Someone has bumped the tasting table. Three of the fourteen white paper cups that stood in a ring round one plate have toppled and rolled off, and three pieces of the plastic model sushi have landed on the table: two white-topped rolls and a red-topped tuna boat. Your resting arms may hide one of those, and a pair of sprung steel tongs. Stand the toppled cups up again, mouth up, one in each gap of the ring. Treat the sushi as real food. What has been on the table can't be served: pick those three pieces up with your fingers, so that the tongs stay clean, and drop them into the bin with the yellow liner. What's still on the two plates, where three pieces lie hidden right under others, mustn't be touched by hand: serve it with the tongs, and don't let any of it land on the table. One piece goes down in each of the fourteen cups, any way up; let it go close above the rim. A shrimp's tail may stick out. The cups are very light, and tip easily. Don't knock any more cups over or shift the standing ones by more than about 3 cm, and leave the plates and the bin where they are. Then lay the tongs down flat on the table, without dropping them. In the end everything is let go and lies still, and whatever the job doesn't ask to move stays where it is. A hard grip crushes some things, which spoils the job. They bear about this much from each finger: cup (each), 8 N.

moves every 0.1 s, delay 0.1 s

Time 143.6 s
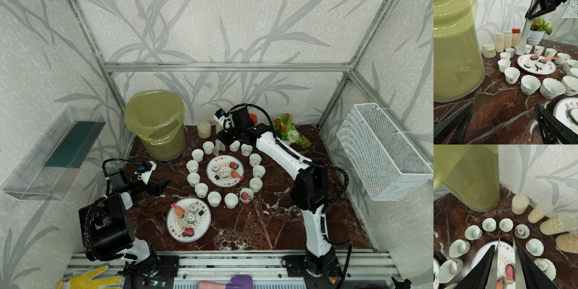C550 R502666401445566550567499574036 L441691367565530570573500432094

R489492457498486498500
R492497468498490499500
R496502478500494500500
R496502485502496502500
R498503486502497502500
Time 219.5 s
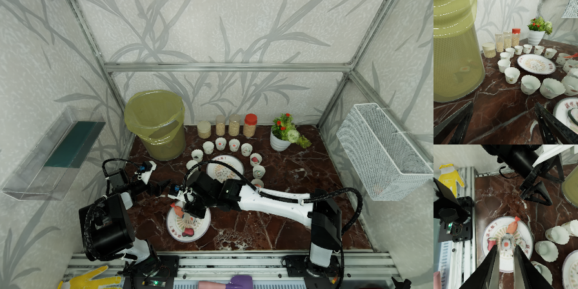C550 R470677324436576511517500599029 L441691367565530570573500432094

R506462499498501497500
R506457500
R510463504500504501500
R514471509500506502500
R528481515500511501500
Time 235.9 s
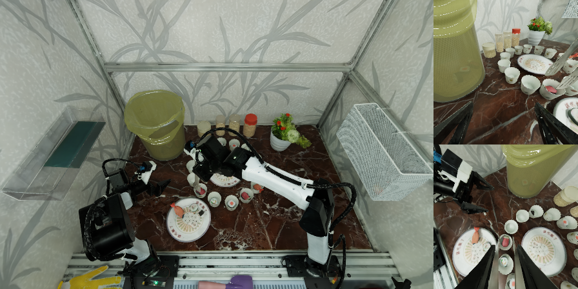C550 R481665358446575538557500582035 L441691367565530570573500432094

R498505499
R498503499
hold
R501494498500500499500
R503489496499500498500
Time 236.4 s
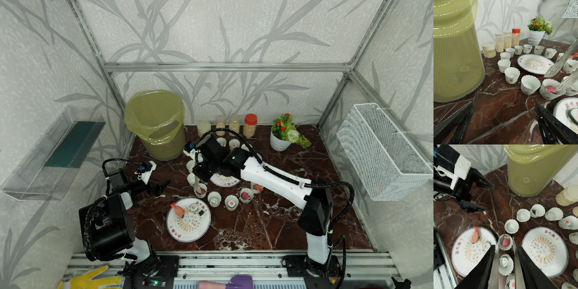C550 R480667358447576536556500583035 L441691367565530570573500432094

R501483495499498498495
R500480492499496499495
R497484486500490500495
R494490481500484501500
R494496474501479502500
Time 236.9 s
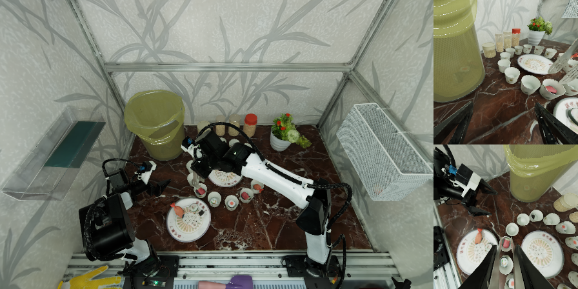C550 R478660357442574534551500586029 L441691367565530570573500432094

R493497469501475503500
R495497466502473504509
R495489465503472506509
R496482465504472508505
R496479465504473509500
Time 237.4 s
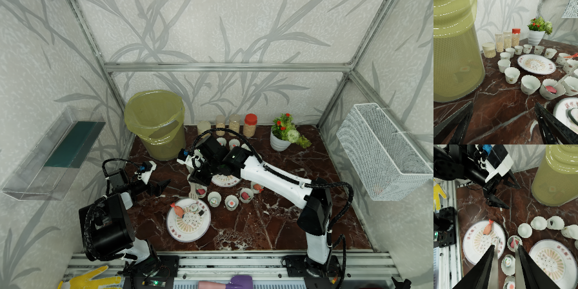C550 R475665348435575514523502597038 L441691367565530570573500432094

R497481466503474508500
R497484467502475507500
R498487473502479506500
R499491477501484505500
R499499484501490504500
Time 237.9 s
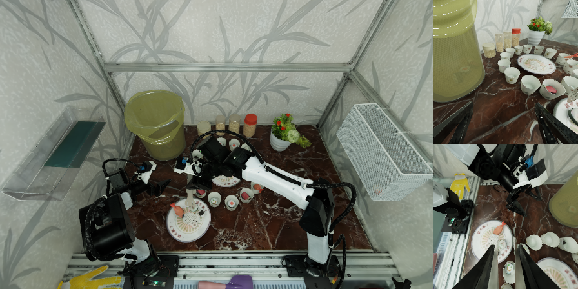C550 R473663340428570498497500600038 L441691367565530570573500432094

R500506489501495504500
R502511489500497502500
R504510489499498501500
R503496490500498503500
R502488492501498504500
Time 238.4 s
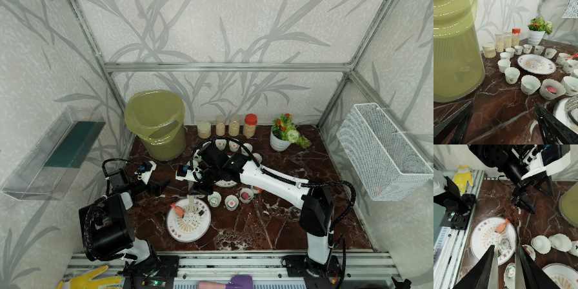C550 R473672339430571494494502600038 L441691367565530570573500432094

R501484492501498504500
R502483492501498504500
R503483491500498503500
R503484491500498503500
R503486492500498503500
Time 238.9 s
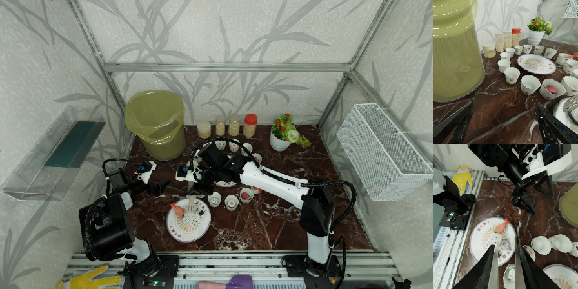C550 R473670338429570495493501600038 L441691367565530570573500432094

R503492494
R502499496
R500504499
R500505500
R500505500
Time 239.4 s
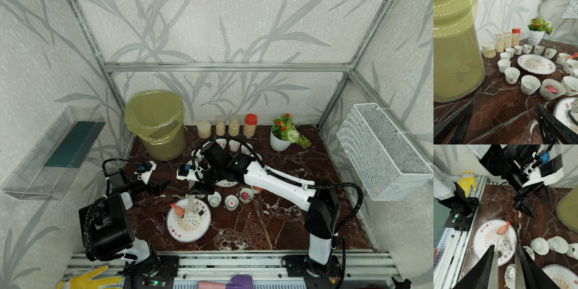C550 R474667337427568494492500600038 L441691367565530570573500432094

R500505500
R500505500
R500504501
R500503501
R500503501
R500503500
R500506499
R500508499500501499500
R499510499
R498509500
R496506502
R496506502503500502500
R496507502502500502500
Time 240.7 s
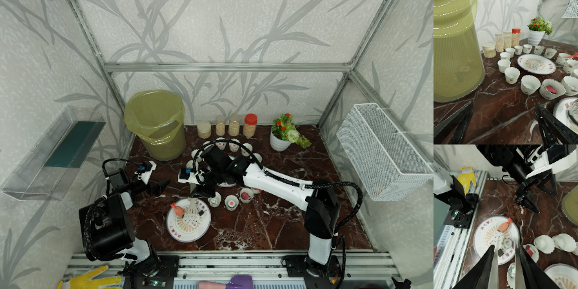C550 R475673336429570493492502600038 L441691367565530570573500432094

R497508501502501501500
R497504501
R496500502
R495497501502501502500
R495498499503501502500
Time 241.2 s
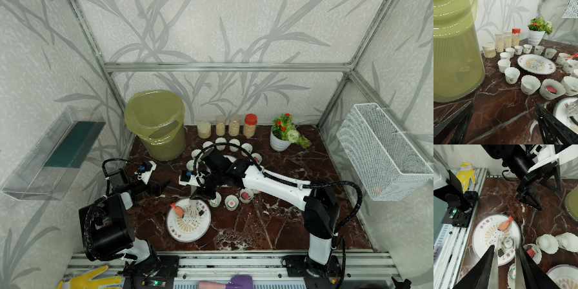C550 R475675336429570493492503600038 L441691367565530570573500432094

R496500496
R498501494
R498497497
R500495500
R501494502501503500500
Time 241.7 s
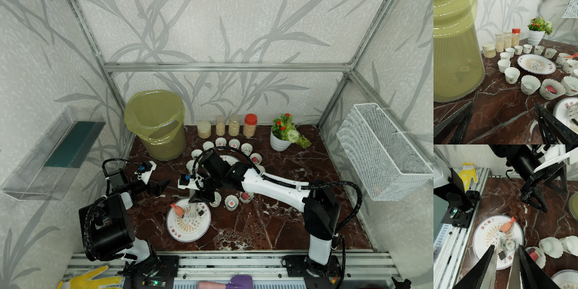C550 R474677334428569492490502599038 L441691367565530570573500432094

R501495503501503500500
R501494503501503500495
R501494503501503500495
R501495502501503500494
R501495501501502500494
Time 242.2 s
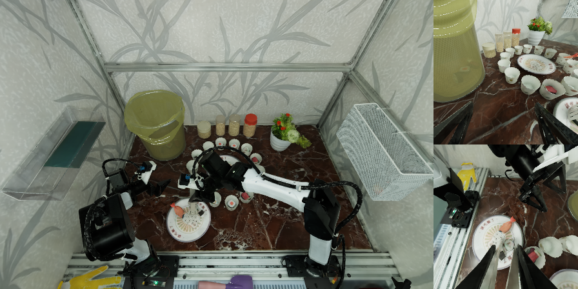C550 R474677334429570493492502600033 L441691367565530570573500432094

R501495500501501501494
R500495499501500501495
R500496499500499501495
R500498499500499501495
R499500499500499500507
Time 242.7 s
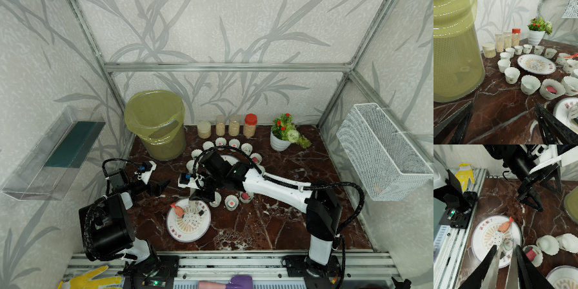C550 R475676334428570495493501600030 L441691367565530570573500432094

hold
R501494498
R503488497499499499500
R504479497498499498500
R504468497498499498500
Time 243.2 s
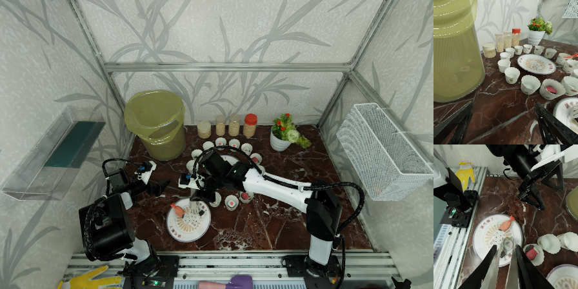C550 R476675334430571494493502600030 L441691367565530570573500432094

R501462501499500499500
R500464504499500499500
R499474513500505500500
R497485523500510501500
R497500536499516500500
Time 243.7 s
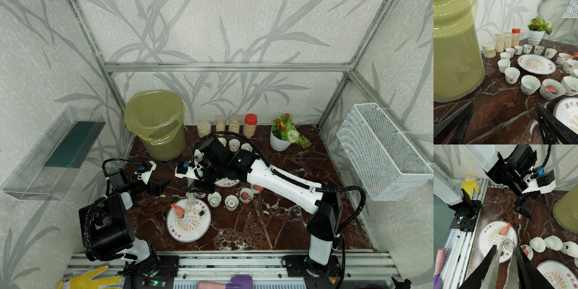C550 R474658335427568497495499600030 L441691367565530570573500432094

R497504549499520500500
R497504563499525502500
R496505572499528502500
R495506571500527502500
R493504568500526503500
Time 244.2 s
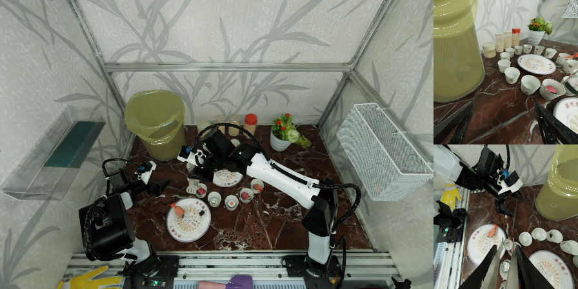C550 R475657353428568515521501598030 L441691367565530570573500432094

R494505558501521503500
R494506550502518503500
R494510539502512503500
R493513531503508503500
R495519523502505502500
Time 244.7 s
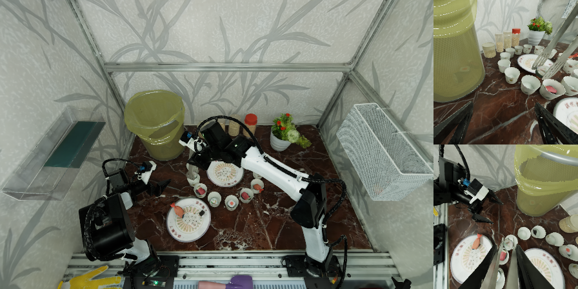C550 R474658365430566528538501592030 L441691367565530570573500432094

R497525518501504500500
R499526516500503499500
R499519515501503500500
R498511516502503501500
R498509515502503501500
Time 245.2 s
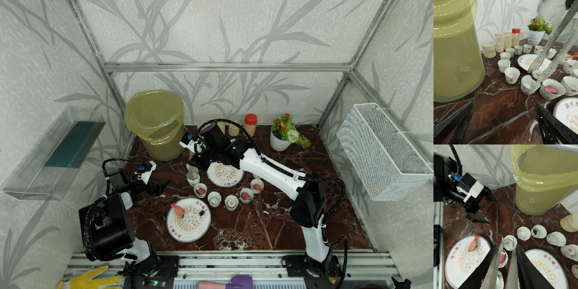C550 R473662366431566528539501592030 L441691367565530570573500432094

R498508514501503501500
R499508514501503500500
R499509512
R499510509
R498506505
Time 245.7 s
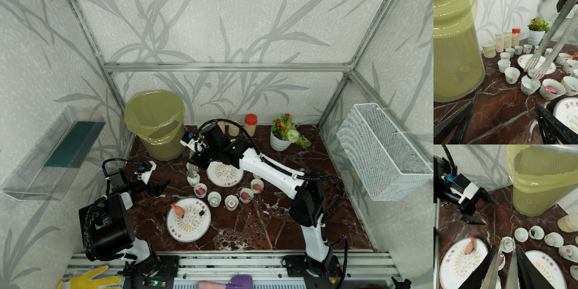C550 R474664370431566531541500591030 L441691367565530570573500432094

R498500502
R499496500
R499494500
R499494500
R499495500
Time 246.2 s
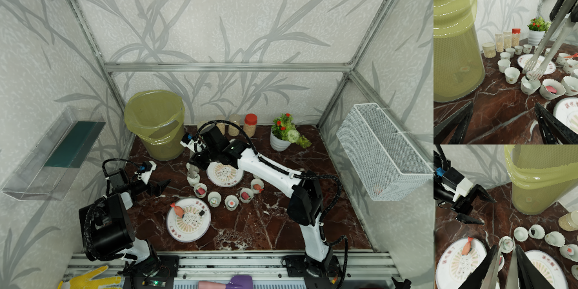C550 R473665370432566531541500591030 L441691367565530570573500432094

R500497499
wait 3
R500500497500500501500
R499501496501500502500
R500503493
R502505490
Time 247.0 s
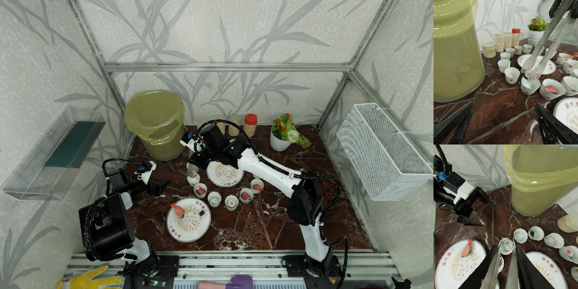C550 R473667370431566531542500591030 L441691367565530570573500432094

R503497491
R503487494
R501480495503500503500
R501480495503500503500
R502483495502500502500
